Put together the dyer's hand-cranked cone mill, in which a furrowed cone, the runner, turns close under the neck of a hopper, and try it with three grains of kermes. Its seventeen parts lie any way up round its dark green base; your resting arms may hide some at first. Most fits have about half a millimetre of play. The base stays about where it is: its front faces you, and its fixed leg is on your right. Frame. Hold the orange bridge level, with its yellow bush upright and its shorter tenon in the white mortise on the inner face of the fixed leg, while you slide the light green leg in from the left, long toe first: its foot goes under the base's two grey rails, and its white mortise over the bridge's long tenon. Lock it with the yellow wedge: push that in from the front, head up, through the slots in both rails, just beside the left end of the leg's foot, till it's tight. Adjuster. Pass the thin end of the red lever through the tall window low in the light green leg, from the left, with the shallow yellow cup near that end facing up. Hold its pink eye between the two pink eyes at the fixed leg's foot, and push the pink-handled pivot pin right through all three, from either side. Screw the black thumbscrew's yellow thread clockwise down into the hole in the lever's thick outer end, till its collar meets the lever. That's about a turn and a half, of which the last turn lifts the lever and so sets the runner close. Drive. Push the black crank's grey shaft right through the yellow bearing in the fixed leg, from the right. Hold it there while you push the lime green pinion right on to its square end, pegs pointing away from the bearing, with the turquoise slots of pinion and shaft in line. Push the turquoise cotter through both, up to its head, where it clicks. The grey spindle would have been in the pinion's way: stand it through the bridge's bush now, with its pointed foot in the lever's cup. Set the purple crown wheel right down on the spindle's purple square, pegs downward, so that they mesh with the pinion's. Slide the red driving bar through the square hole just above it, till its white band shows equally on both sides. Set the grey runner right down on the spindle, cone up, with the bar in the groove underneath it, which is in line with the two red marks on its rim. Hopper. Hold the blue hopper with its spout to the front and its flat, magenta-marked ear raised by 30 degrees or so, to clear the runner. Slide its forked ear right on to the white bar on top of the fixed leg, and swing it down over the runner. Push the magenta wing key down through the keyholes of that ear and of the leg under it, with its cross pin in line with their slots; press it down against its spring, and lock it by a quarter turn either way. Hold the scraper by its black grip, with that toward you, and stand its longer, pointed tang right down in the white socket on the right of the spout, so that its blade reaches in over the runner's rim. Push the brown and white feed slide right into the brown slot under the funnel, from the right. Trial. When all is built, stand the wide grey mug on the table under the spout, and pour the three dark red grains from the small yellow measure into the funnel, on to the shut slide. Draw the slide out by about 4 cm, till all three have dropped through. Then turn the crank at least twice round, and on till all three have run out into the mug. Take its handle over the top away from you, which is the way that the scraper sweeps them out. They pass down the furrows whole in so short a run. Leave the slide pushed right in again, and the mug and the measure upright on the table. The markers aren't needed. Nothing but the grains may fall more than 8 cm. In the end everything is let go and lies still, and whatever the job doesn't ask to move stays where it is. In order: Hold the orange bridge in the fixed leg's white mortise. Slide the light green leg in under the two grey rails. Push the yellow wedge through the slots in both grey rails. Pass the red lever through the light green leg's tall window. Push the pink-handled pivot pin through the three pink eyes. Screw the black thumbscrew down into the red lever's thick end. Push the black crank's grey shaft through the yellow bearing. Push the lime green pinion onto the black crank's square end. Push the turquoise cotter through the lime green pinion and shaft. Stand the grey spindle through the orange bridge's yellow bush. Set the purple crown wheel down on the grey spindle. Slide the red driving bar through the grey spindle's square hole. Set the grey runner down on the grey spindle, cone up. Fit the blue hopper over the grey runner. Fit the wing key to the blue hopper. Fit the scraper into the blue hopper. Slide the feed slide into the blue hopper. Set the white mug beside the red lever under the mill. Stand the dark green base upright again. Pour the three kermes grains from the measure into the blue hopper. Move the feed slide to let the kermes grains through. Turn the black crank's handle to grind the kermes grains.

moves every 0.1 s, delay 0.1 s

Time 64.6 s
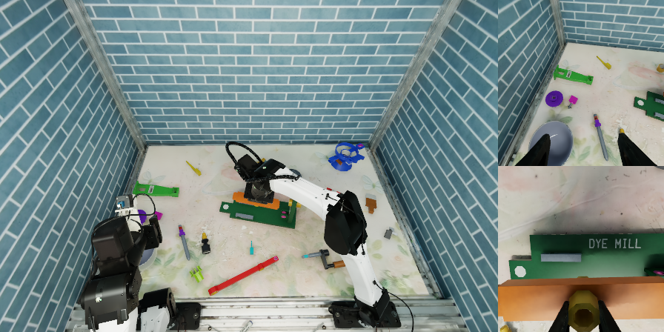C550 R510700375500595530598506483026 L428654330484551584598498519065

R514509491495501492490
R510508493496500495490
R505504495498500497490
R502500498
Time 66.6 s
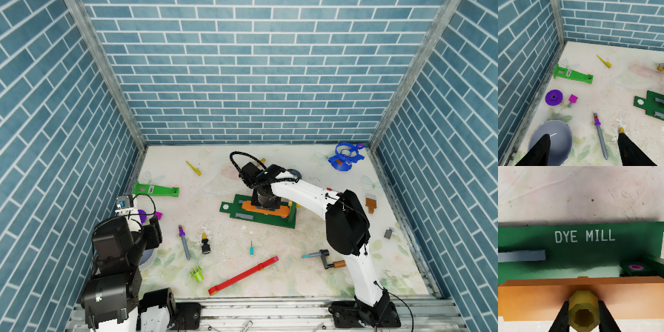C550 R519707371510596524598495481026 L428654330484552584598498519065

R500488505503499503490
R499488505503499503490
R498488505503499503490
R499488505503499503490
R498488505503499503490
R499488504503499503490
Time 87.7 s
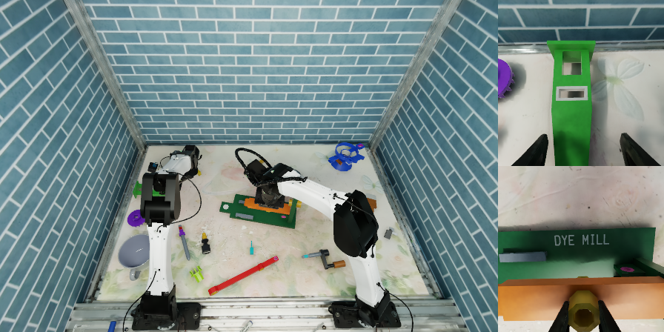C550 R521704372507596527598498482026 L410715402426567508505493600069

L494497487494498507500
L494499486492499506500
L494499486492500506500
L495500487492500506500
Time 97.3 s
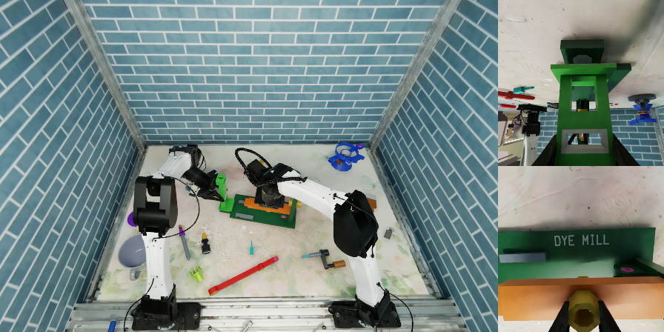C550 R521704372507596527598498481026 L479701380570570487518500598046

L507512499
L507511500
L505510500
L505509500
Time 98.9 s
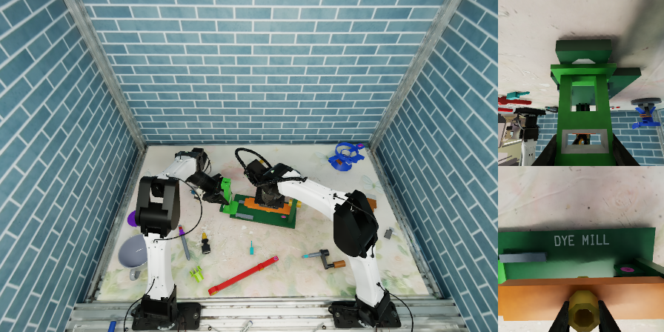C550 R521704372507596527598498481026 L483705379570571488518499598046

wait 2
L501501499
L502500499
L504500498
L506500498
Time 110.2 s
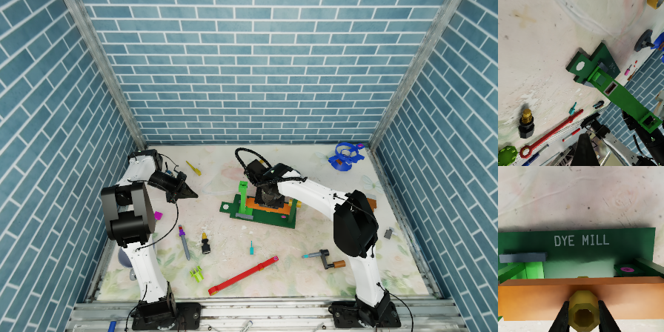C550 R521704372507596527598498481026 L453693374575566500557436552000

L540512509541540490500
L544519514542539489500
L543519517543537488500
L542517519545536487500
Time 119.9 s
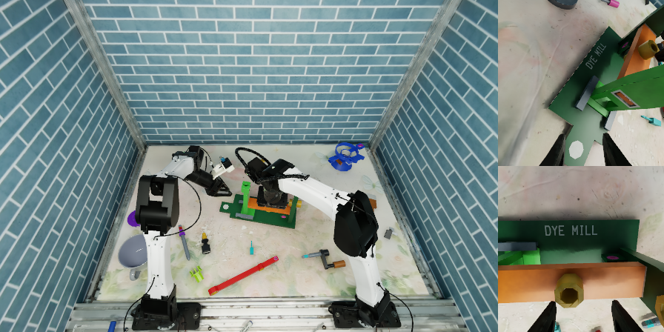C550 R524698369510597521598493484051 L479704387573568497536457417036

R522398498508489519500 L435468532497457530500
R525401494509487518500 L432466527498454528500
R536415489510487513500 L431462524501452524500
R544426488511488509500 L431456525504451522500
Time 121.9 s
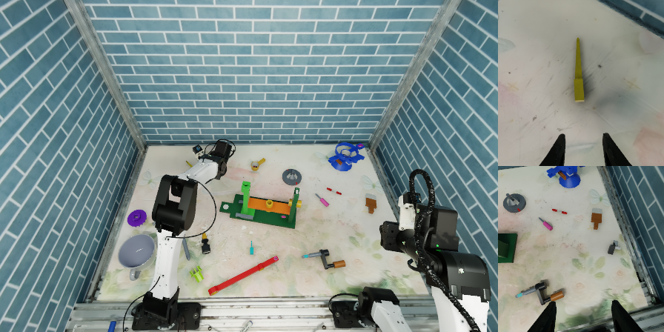C550 R600661326519573566598493480051 L453711416459576551576497565036

R499465525528497499500 L492506506504494505500
R498462523523497499500 L494505505503495505500
R496463521520496499500 L495501504503496504500
R495465518518496499500 L497496504503498503500
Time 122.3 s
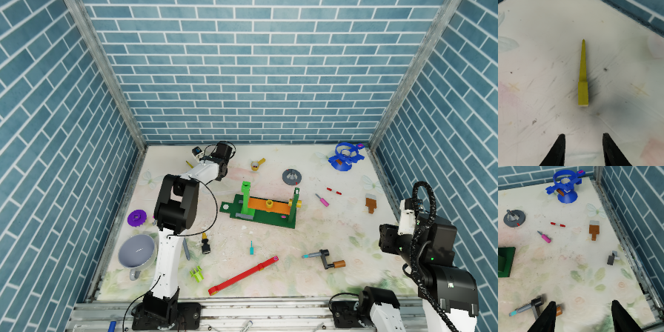C550 R602662328521564574597495477051 L452714417454573550573498569036

R495467517517496499500 L499494503
R496468516517496500500 L501496502
R496470514516497500500 L501498500
R496473512514497500500
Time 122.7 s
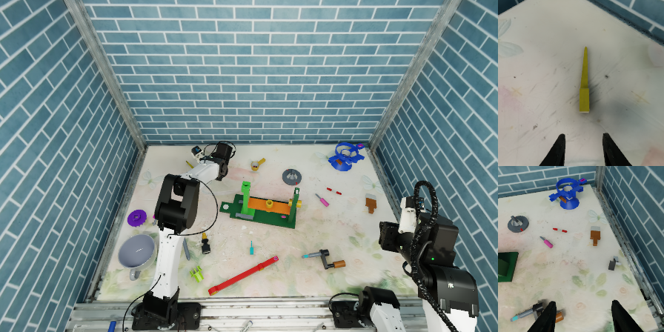C550 R601660329520561577598496478051 L451713418452571552571498570036

R498478509511499499500 L502500499
R500483507508500499500
R501487504505500499500
R502492502503501500500
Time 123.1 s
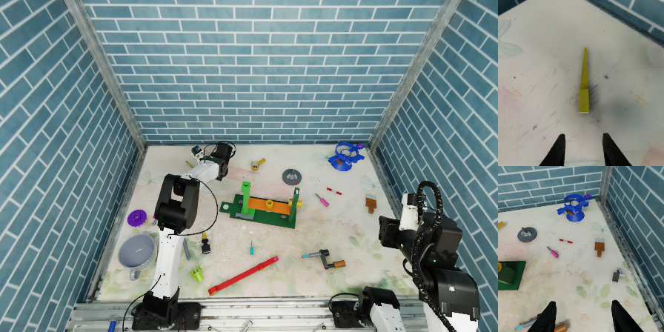C550 R600655332518554582598497481051 L451713418452571552571497570036

R502496501
hold
R501502499
R500502499
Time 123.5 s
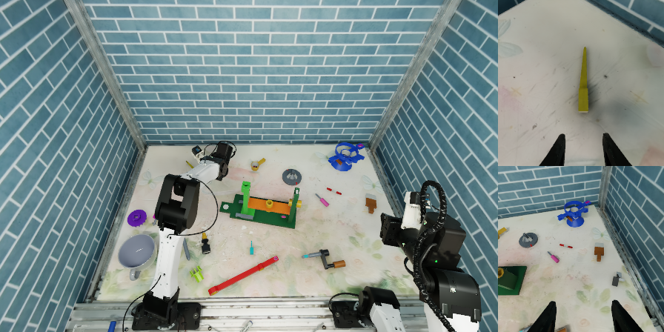C550 R601653332518552584598497480051 L451713418452571552571497570036

R500502499
R500502499
R500502499
R499502499
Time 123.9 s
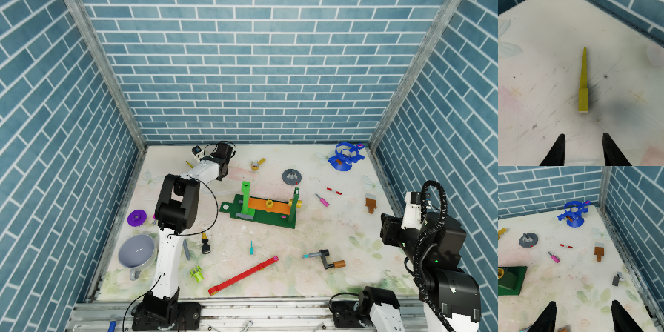C550 R601653332518551584598498480051 L451713418452571552571497570036

R500502499
R500502499
R500502500
R500502499
R500502499
R500502500 L497502501
L494504503
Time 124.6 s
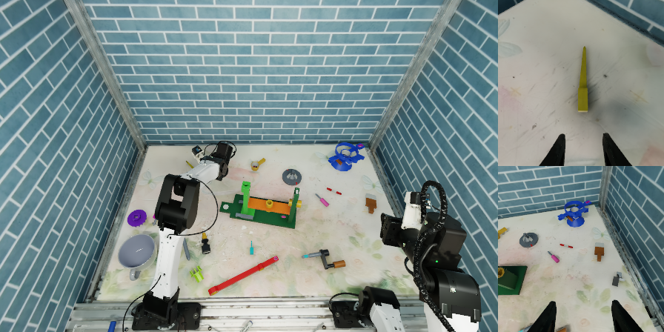C550 R600653332518552584598498480051 L451713418452571552572498570036

L490510507
L487515511
L484521515500499500500
L481527517
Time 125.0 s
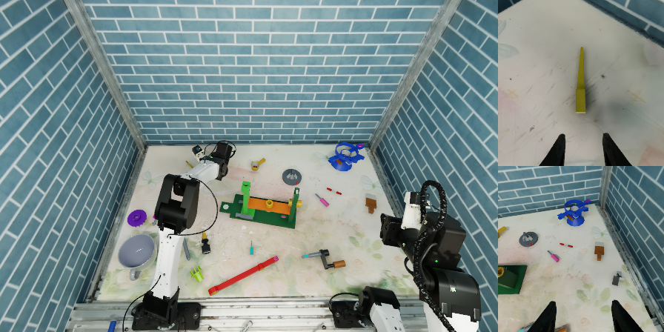C550 R600653332518552583598498480051 L451713418453571552573497569036

L483525516
L487520515
L492511513
L494507512
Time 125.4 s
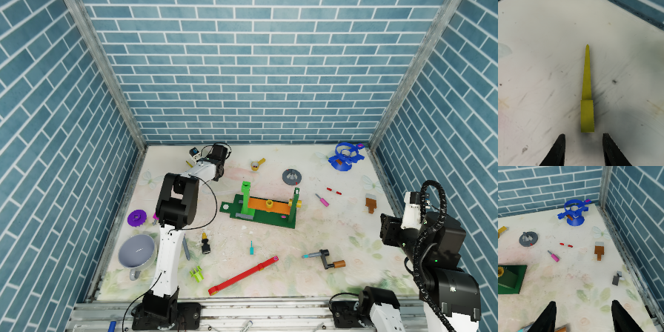C550 R600653332518552583598498480051 L446720421452572550572500569036

L495507509
L494507507
L494508506
L494508506
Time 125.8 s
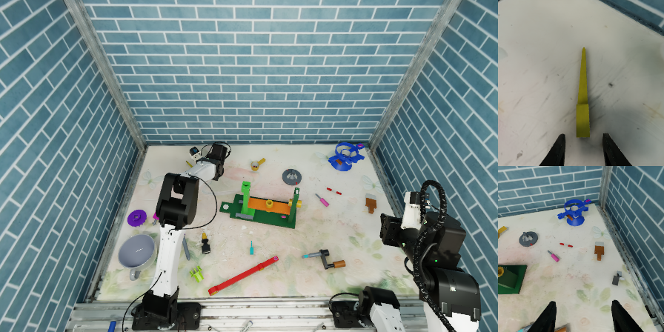C550 R600653332518552583598498480051 L446720423453572551573499569036

L494508505
L495507504
L497503503
L500500502
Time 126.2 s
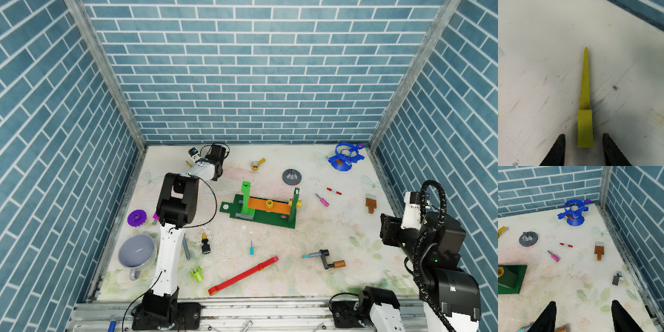C550 R600653332518552583598498480051 L445722423452572551572499570036

L501498502
hold
hold
hold
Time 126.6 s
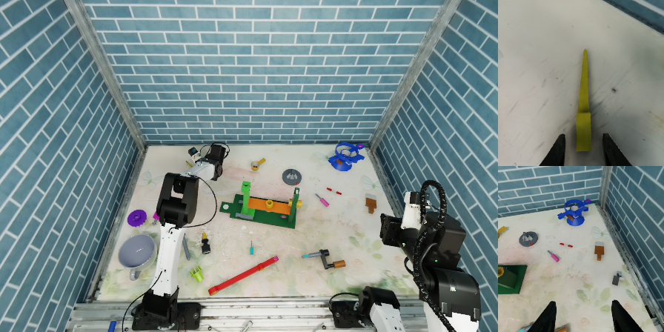C550 R600653332518552583598498480051 L445722424452571552572498570036

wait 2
L501500499499500501464
L501500500499500501464
L500501499499500500484
L499502498499500501488
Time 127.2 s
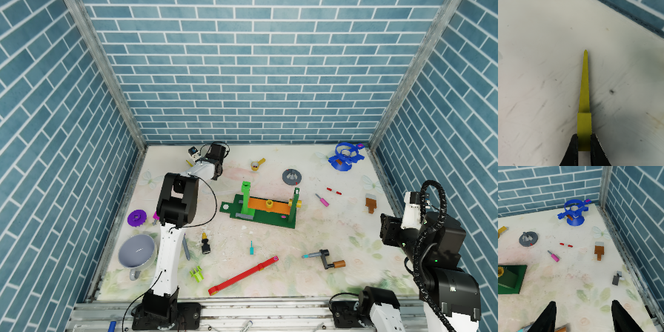C550 R600653332518552583598498480051 L445721425452571552572497570012

L499502497499500501488
L500502497499500501488
L499502497
L499502497
L499502497
L498502498
L498502498
L499501498
hold
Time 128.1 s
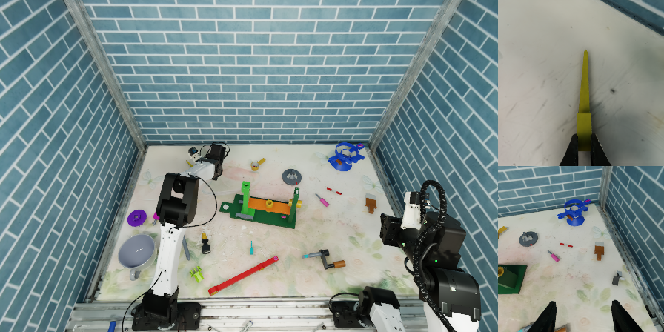C550 R600653332518552583598498480051 L445721424452571552572498570012

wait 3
L500494499
L500488498
L503478495499501500490
L505468492498501500490
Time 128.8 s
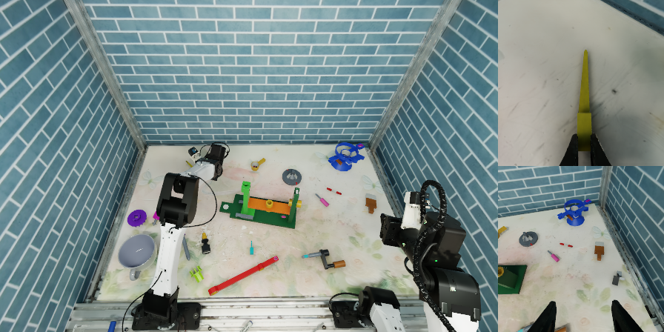C550 R600653332518552583598498480051 L445721424451571551572499570012

L510454485498502500490
L516441480500503499490
L526431468503505498490
L532428456505507497490
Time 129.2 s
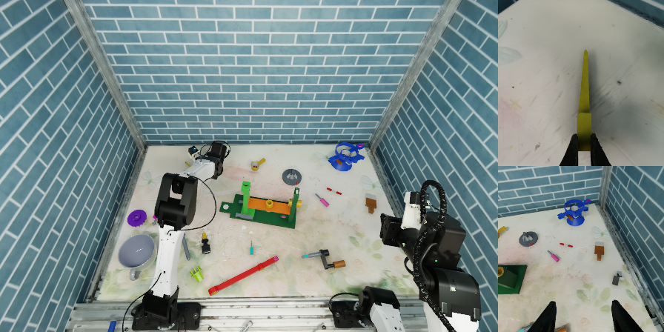C550 R600653332518552583598498480051 L446715418451573548573504568012

L532436442504508497490
L530443436505508497490
L527453431504509497490
L524460429504509497490
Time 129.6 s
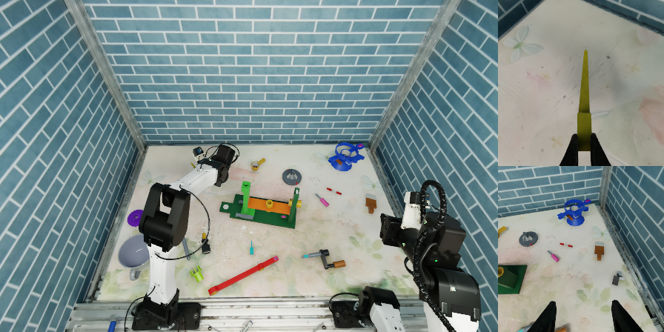C550 R600653332518552583598498480051 L456699399457573553580504560012

L527467428505512497490
L530472429505514497490
L532480431505518497490
L533486434505520497490
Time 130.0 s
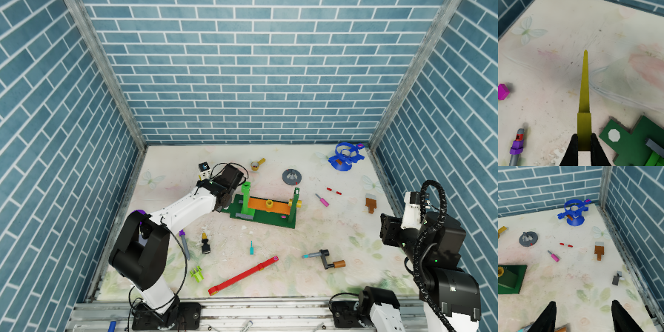C550 R600653332518552583598498480051 L465692373468573560589503545012

L530501441504521497490
L530512448504522496490
L527524457503521496490
L528529464503521495490
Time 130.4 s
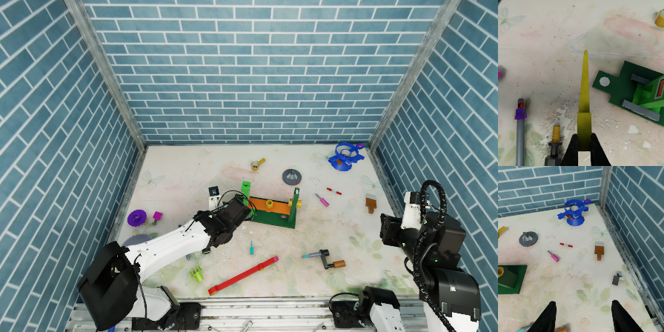C550 R600653332518552583598498480051 L473696351483574566598504521012

L528529469504521494490
L529528470504522492490
L527525474504521491490
L526522477503520490490
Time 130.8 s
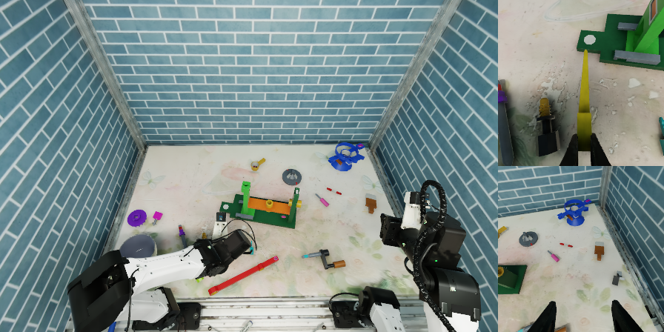C550 R600653332518552583598498480051 L476710337496574567600507499012

L524514488503515490490
L524508496503512490490
L523498505503507490490
L521495508503505491490
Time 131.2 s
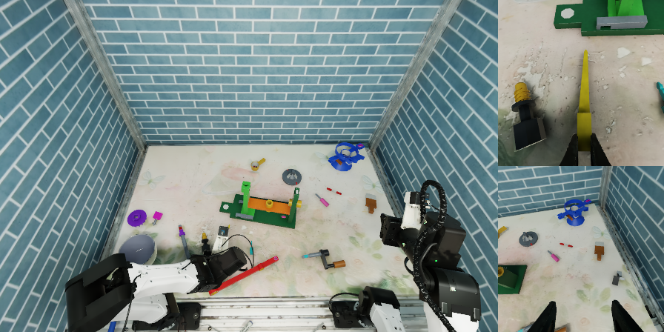C550 R600653332518552583598498480051 L477717332506574567599505486012

L518494507502503493490
L514494505501503494490
L512495503500502495490
L511494503500502495490
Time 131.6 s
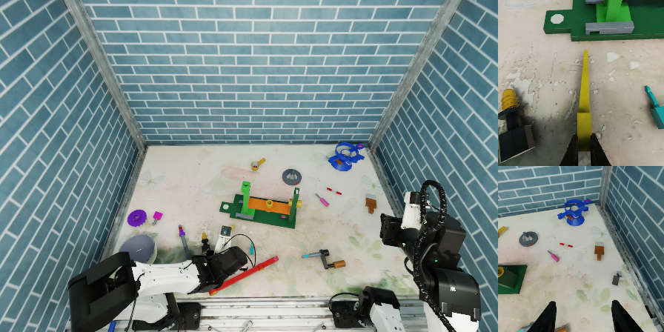C550 R600653332518552583598498480051 L480718333511572568598503482012

L510494503500501495490
L510494503500501495490
L509494503501501495490
L508494503501501496490
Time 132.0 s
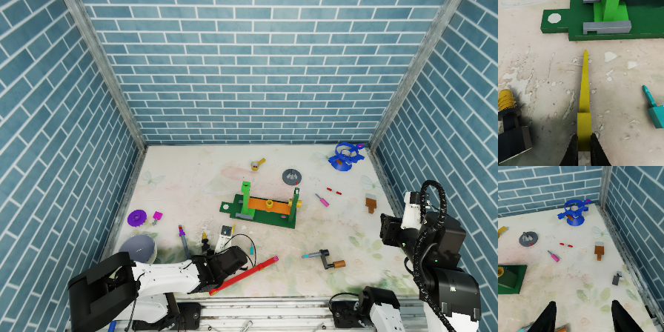C550 R600653332518552583598498480051 L481718333512573568598501481012

L507495503501500497490
L505495502
L503496502
L502498501
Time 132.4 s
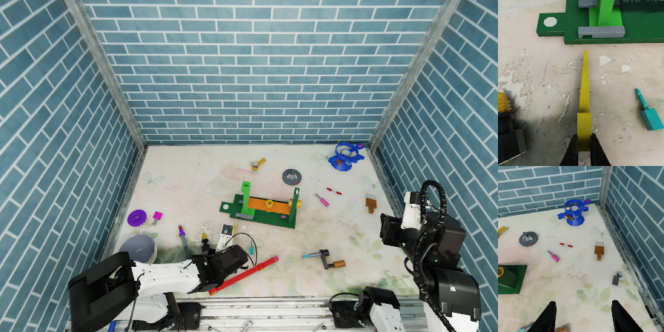C550 R600653332518552583598498480051 L483717333514572568598499481012

hold
hold
L500500502500500499509
L501501504
L501503508
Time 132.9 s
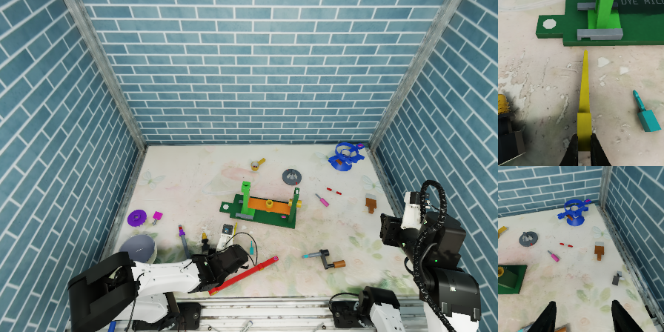C550 R600653332518552583598498480051 L483716333515572568598498481012

L502504510
L502506510
L503503506
L504502506
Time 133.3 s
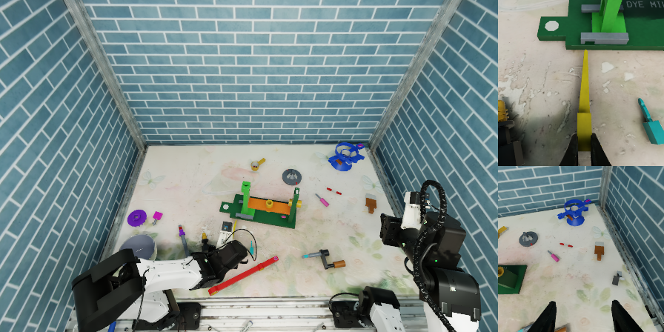C550 R600653332518552583598498480051 L483717336514572568598497482013

L504502507501502501500
L503503508
L503502505
L502501503
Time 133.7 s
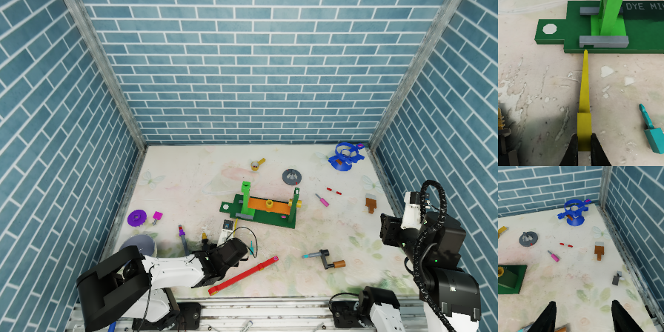C550 R600653332518552583598498480051 L484718338514572568598498482013

L502501503
L501502504
L501502504
L501502502
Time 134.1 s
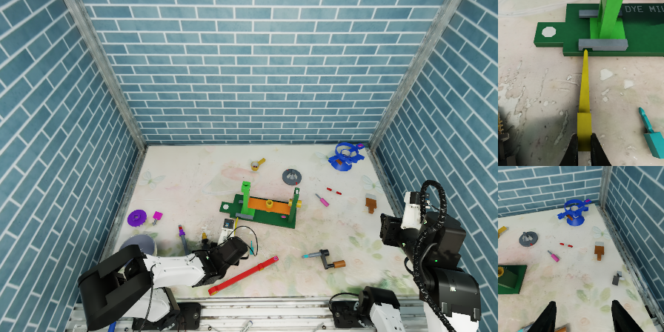C550 R600653332518552583598498480051 L484718339515571569598498482013

L501502501
L501502500
L501502500
L500502500
L500502500
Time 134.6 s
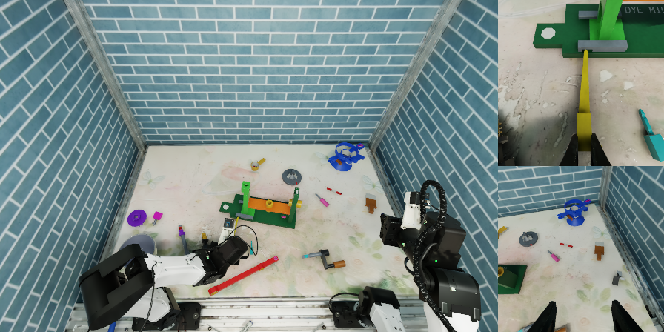C550 R600653332518552583598498480051 L484718340515571569598498481013

hold
hold
hold
hold
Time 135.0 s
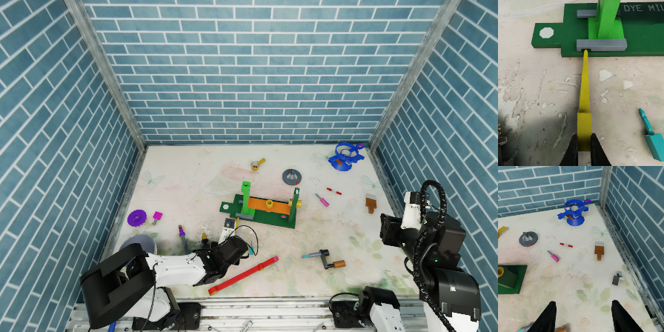C550 R600653332518552583598498480051 L484718340515571568598498480013

L500501501
L500502503
L500502506
L502501508
L502501506
L503500506
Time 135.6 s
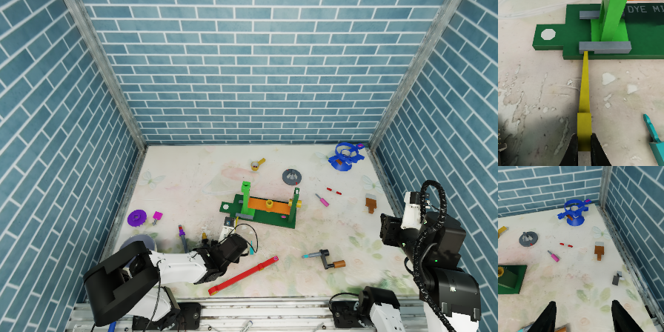C550 R600653332518552583598498480051 L484719342514571569598499481013

L503500506
L503500507
L503500507
L503500507
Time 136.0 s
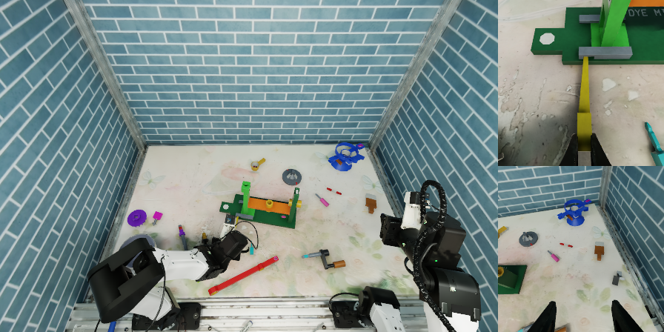C550 R600653332518552583598498480051 L485719344514571569598499481013

L503500507
L504500508
L504500508
L503499508
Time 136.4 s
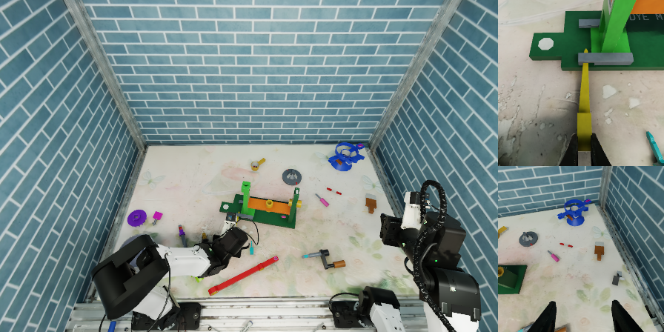C550 R600653332518552583598498480051 L485719346514571569598499481013

L503499507
L503499508
L503499508
L503499508
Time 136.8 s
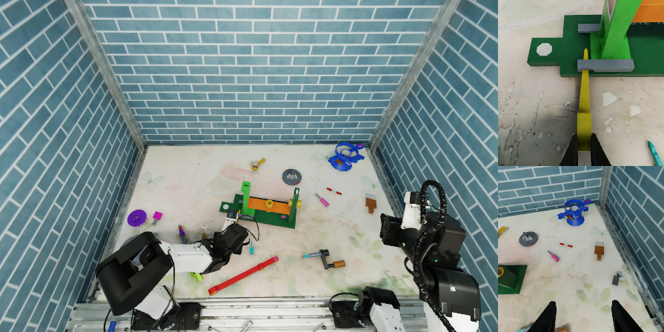C550 R600653332518552583598498480051 L486719349514572568598499481013

L503499508
L503500508
L503499509
L503499509
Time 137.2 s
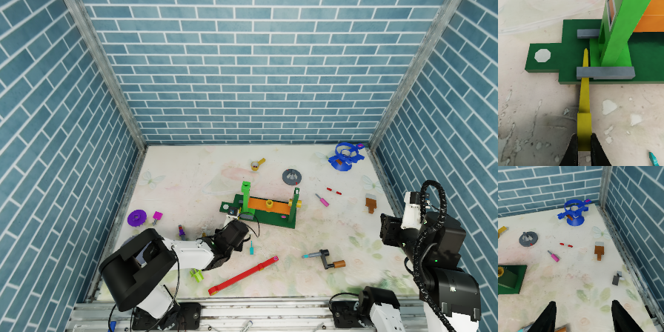C550 R600653332518552583598498480051 L487719351515572568598498481013

L503499508
L502499505
L502499503
L501499501
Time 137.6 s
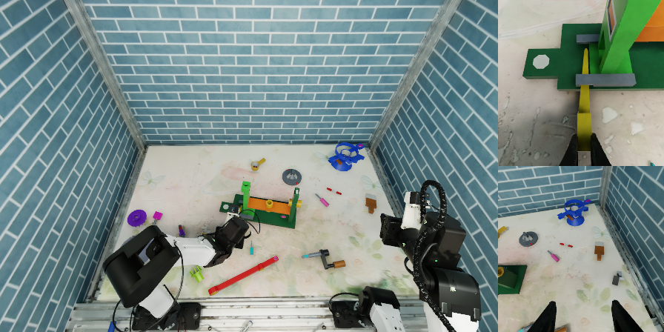C550 R600653332518552583598498480051 L487719353515572568598499481013

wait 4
L502500504
L502499507499500500500
L503499509498500500500
L502500506
L502500504
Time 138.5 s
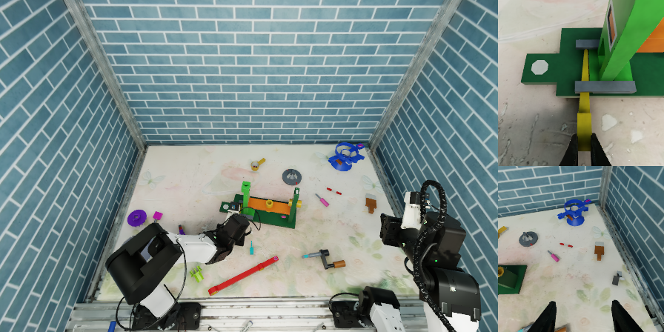C550 R600653332518552583598498480051 L488718356515572568598498481013

L501501504
L501501506
L502501507
L502501507
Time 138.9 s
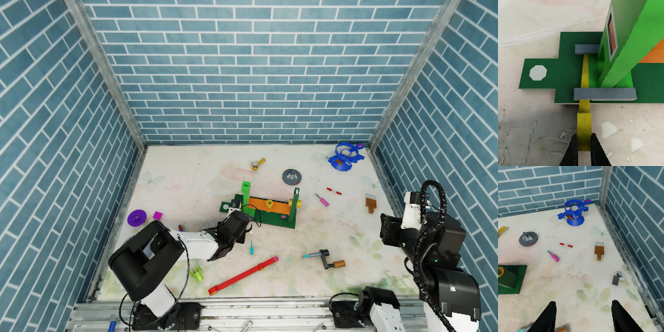C550 R600653332518552583598498480051 L489718358515572567598498481013

L502501506
L502500506
L502500507
L502500508
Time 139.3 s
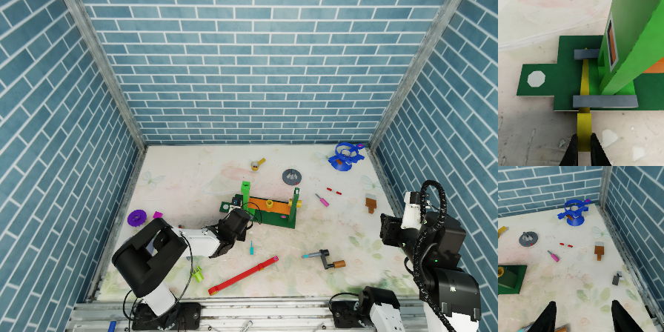C550 R600653332518552583598498480051 L489719360514573567598498481013

L502500509
L500500500
hold
hold
